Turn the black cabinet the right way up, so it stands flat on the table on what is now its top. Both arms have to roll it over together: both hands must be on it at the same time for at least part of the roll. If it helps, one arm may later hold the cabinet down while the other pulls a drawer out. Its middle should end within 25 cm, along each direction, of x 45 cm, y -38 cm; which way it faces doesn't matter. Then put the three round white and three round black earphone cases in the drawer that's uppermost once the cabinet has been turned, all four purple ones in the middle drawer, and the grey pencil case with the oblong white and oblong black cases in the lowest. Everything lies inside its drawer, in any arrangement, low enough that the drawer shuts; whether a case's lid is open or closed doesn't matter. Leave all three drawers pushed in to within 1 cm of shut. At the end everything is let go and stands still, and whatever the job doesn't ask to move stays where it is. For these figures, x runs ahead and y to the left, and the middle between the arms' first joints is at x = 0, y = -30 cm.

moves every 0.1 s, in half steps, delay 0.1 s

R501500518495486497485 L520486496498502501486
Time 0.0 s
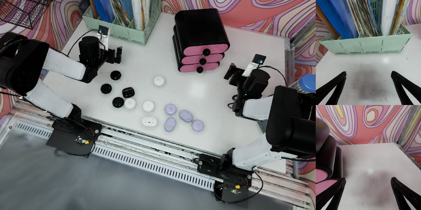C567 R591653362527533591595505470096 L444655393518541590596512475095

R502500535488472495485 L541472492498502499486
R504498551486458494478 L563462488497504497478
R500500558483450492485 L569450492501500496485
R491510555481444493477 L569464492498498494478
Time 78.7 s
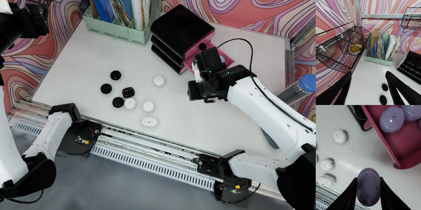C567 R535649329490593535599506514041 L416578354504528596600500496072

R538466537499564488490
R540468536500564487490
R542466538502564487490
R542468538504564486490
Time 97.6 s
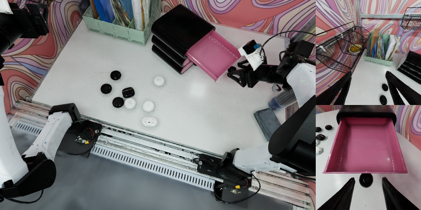C567 R572640349448564556572499569056 L416578354504528596600500496072

R491504478
R494494487
R497460490
R500430492
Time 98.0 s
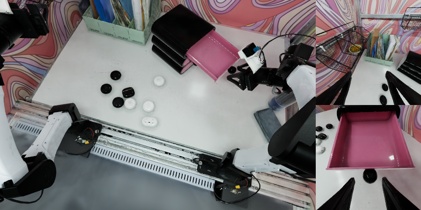C567 R572641346447566554573503568057 L416578354504528596600500496072

R500400500
R498384509506498498500
R493420504
R489462497
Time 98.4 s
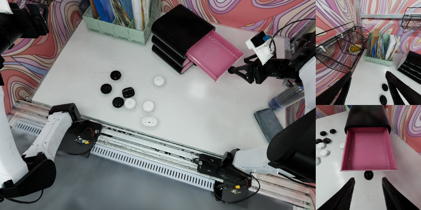C567 R573625347449565556573499568057 L416578354504528596600500496072

R490494495495498506500
R494498500
R497496505
R495494506
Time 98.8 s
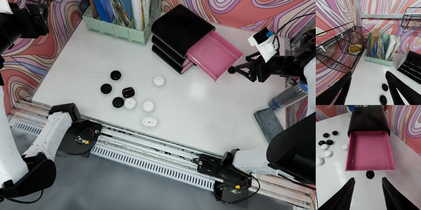C567 R572625345448566554573502568057 L416578354504528596600500496072

R498494507
R498494507
R498496507
R498498507
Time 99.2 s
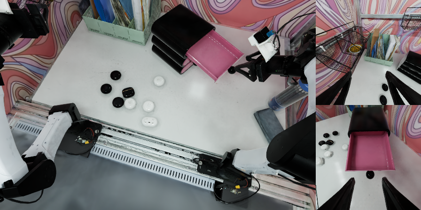C567 R572624345448566554573501568057 L416578354504528596600500496072

R497500505
R499500504
hold
hold
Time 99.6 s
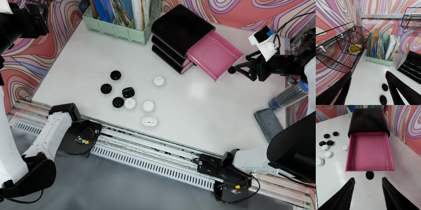C567 R572624346447565554573502569057 L416578354504528596600500496072

hold
hold
R480496481498508499500
R459492460495514497500
R445490439493520496500
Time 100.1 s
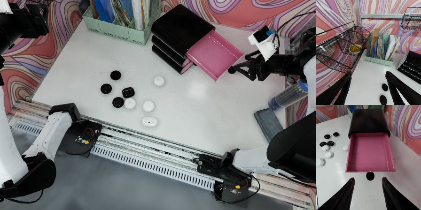C567 R570624345447565554573503569057 L416578354504528596600500496072

R444486429492528494500
R451492433491532492500
R455502438488536493500
R454514451486538494505
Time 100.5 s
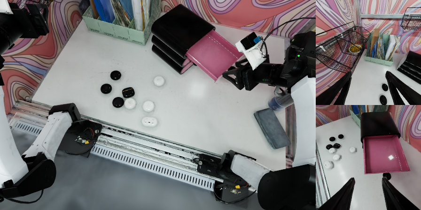C567 R556620333452566557577502563057 L416578354504528596600500496072

R451520462484540494505
R452524470486542494500
R456532492488546493500
R460538514490550493500
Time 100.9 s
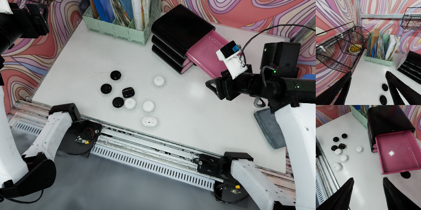C567 R541621325457571555582505557061 L416578354504528596600500496072

R465542529494552493500
R470544546496552493500
R471544558500554492500
R472540567502552493500
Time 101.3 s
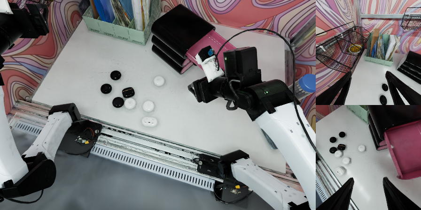C567 R531628327465577554588506547061 L416578354504528596600500496072

R470538569505550494505
R469530572507548496505
R465522575510546497500
R460514578512544499500
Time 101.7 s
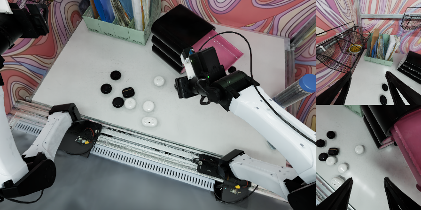C567 R522639333477582552594505533065 L416578354504528596600500496072

R458510577512542499500
R459512574512542499500
R458516571512540497500
R459522568510540497500
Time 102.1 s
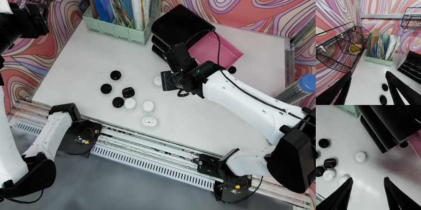C567 R512645341486584553598504520065 L416578354504528596600500496072

R461522566509538495500
R482510551510532497500
R490510543509530495500
R496512537508528493505
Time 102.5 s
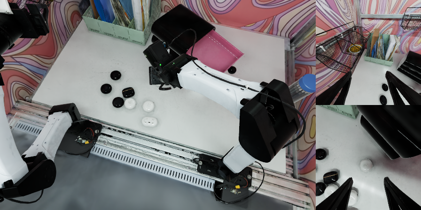C567 R503650349493585553600504507065 L416578354504528596600500496072

R492518536508526493500
R496522528506522492500
R503518524506520492500
R505508526508520491500
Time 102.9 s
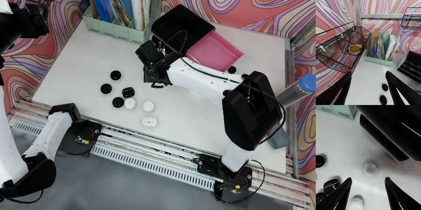C567 R499654352497585552600503501069 L416578354504528596600500496072

R509504524508518491500
R512502519508514491500
R518506513507512490500
R520508511507512490500
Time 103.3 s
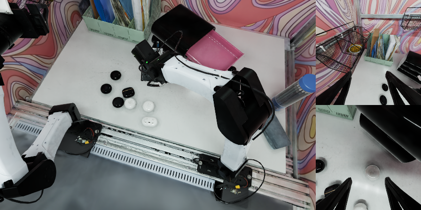C567 R497656354499586552600504496069 L416578354504528596600500496072

R520512511507510490500
R520512511507510490500
R520508513508510491500
R520504513510510491500
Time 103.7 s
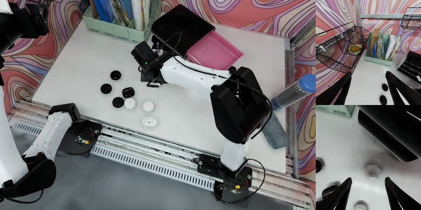C567 R497658354500586551600503495069 L416578354504528596600500496072

R520502513510508491500
R520502513510508491500
R520502511510508491500
R520502511508508491500
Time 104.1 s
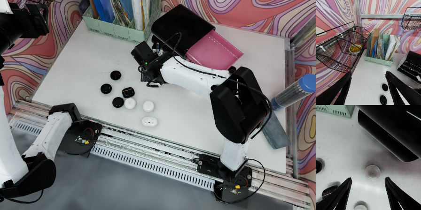C567 R497658354500586552600503495069 L416578354504528596600500496072

R519504509508506491500
R516504506504506493500
R513504502503504495500
R507502502
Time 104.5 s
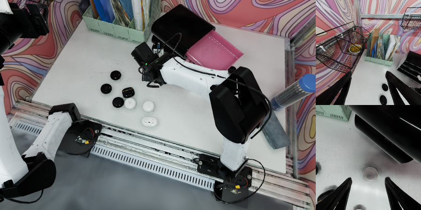C567 R499658355504584554600500492069 L416578354504528596600500496072

hold
hold
hold
hold
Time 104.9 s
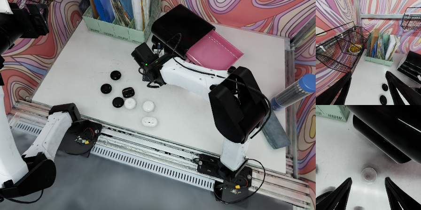C567 R500658356505584555600499492069 L416578354504528596600500496072

R499526498
R501552498
R501570498
R498574501
R492554507
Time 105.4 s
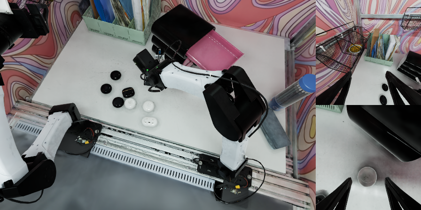C567 R501666354506584553600498492069 L416578354504528596600500496072

R488534510504498505500
R489518512504500505500
R490516509504500505500
R493514504503498503470
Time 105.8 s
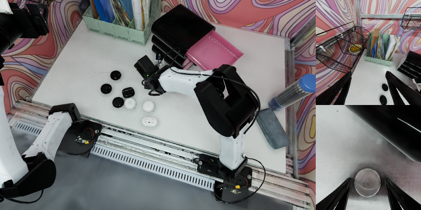C567 R500673355506584554600498492069 L416578354504528596600500496072

R494512502501498502470
R498508499498498501483
R499508496498498499489
R504460493498502501476
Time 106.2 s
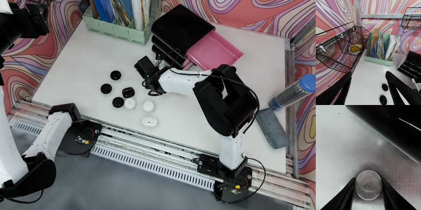C567 R500673356505583556600500491051 L416578354504528596600500496072

R512412490498506501476
R524372476499516504476
R528336469505524509490
R520362477507520510490
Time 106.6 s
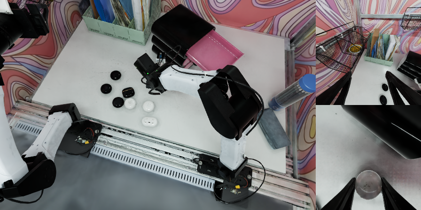C567 R502667353508585553599499488051 L416578354504528596600500496072

R528370469507524508490
R536382458502526508490
R550370450502530508490
R557346452507534510490
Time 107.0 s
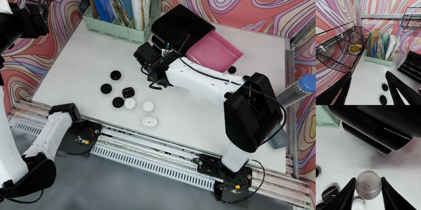C567 R506648348511584553597504475051 L416578354504528596600500496072

R576344469509536510490
R592358481507536508490
R600398500504532505490
R605430517501530504490
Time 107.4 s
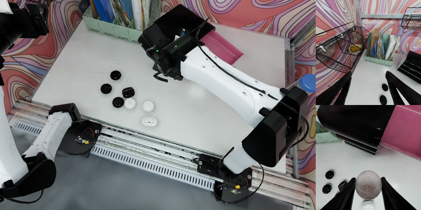C567 R516628347514583555591511459051 L416578354504528596600500496072

R597448524501526504490
R583458534504522507490
R573462543507518508490
R563468544507514510490
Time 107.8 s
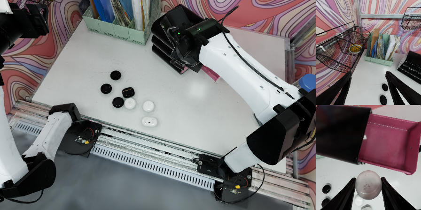C567 R530626352522583551584511446051 L416578354504528596600500496072

R559478552507510508490
R554490557507508508490
R537494550506502507490
R515512537504498507490
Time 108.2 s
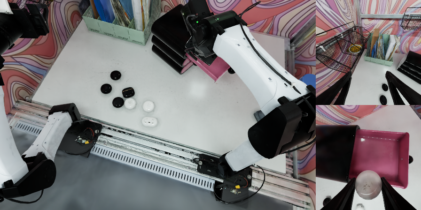C567 R542626359526583550577513438051 L416578354504528596600500496072

R495520524506494505490
R490528517506492505490
R487534512503494503490
R483524513503494503490
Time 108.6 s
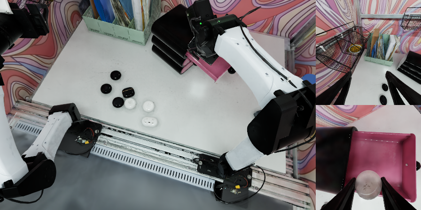C567 R544631362525583550576515437051 L416578354504528596600500496072

R481514514505494503490
R484510511503496503490
R487510506503496503490
R487510506503496503490
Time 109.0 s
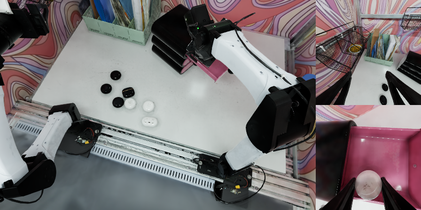C567 R543634363525583550577515437051 L416578354504528596600500496072

R487512504
R485510504
R487504504
R488500503
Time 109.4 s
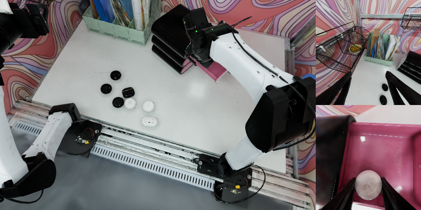C567 R542637363524583551577515438051 L416578354504528596600500496072

R490496503
R492496502
R492496502
R492496500
